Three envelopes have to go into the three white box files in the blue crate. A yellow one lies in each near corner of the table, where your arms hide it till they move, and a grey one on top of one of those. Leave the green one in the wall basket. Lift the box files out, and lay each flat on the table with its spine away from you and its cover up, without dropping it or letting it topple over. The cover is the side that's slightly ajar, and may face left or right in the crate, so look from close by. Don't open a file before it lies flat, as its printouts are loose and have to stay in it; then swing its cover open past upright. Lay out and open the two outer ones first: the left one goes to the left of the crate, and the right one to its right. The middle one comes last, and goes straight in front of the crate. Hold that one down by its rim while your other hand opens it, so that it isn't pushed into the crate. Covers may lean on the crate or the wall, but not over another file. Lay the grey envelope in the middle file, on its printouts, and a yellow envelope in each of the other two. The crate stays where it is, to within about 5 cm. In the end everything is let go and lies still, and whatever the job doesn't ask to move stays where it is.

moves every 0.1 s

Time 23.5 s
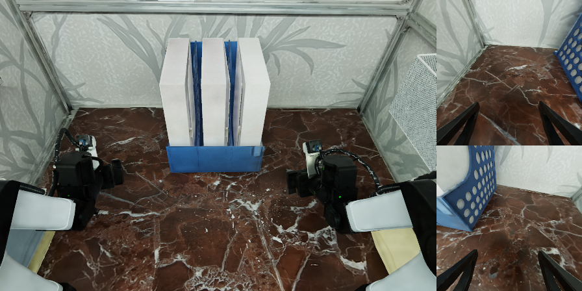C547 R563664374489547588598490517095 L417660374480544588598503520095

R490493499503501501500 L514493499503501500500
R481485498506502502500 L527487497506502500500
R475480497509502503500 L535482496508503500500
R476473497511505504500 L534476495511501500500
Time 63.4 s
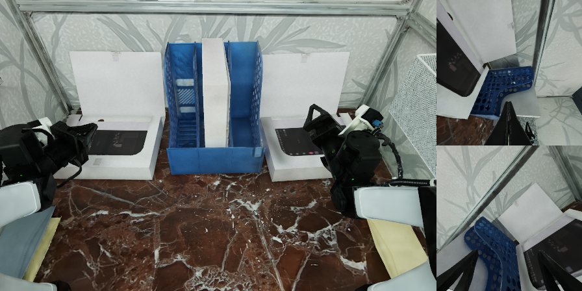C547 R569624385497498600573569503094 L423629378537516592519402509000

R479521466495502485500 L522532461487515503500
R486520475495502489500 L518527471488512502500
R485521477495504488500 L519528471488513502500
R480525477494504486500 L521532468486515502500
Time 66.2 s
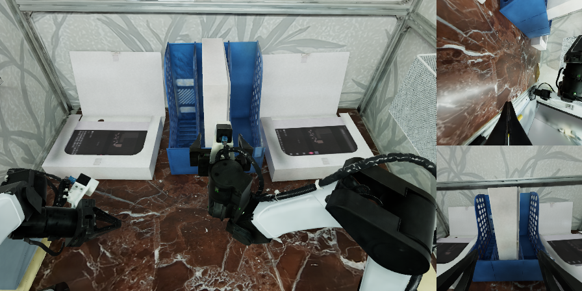C547 R503625368498497600600505502094 L446654324575560528561421505000

R490526501495500492500 L505503486489503498500
R493525501495500493500 L505502488489502497500
R496525500495500493500 L505501489490502497500
R496526500495500494500 L505501489490502497500
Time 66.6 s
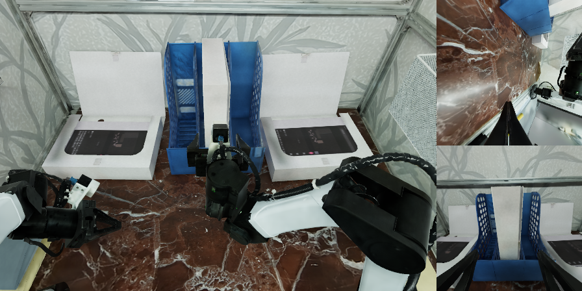C547 R502625369498497600600503502094 L446655324575560527562421505000

R496525500496500494500 L505501489489501497500
R496525500496500494500 L505500489489501497500
R497522500496500495500 L504500491490501497500
R498514500497500497500 L503499493493500498500
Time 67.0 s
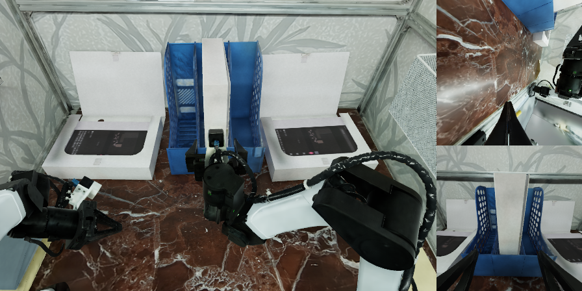C547 R501631369498500600600499502094 L447655322576561522561421508000

R500506500 L502500495495500498500
R501503500 L502500496
hold
hold
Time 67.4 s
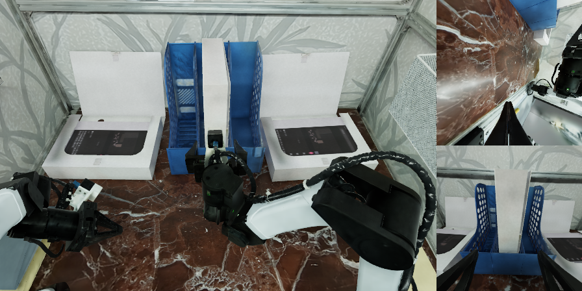C547 R501631369498501600600498502094 L447655321577561520560421511000

hold
hold
R501507513500500500489 L502504491498505502500
R502513527500500500489 L504509481496510504500
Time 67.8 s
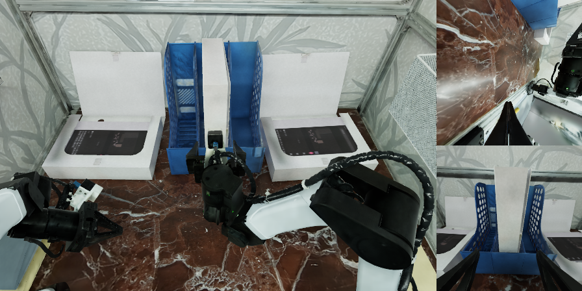C547 R501633369498502600600497502087 L447655320577561518560421511000

R501516537500499500493 L505512473495513505500
R501509545 L503510479496511504500
R498501542503498504500 L502507485498507503500
R495496537504497504500 L501506490498504502500
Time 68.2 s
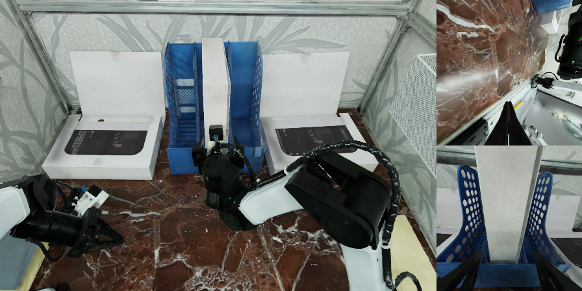C547 R502641382501504600600495500083 L448657315576564509564423508000

R495495526503496504500 L501504493
R495493522503496503500 L501504494
R496491520503497503500 L501503495
R496491520503497503500 L501503495
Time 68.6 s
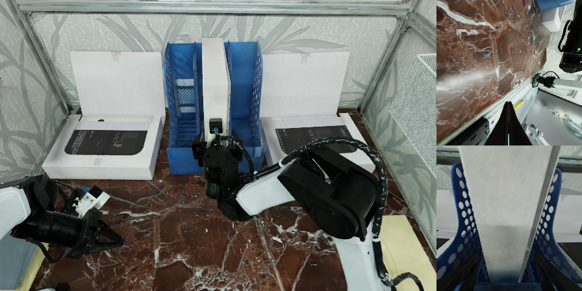C547 R501641389499503600600497501083 L449658315575565508565424508000

R497492518502498502500 L501502496
R498494515 L500501498
R498494514
R498496514
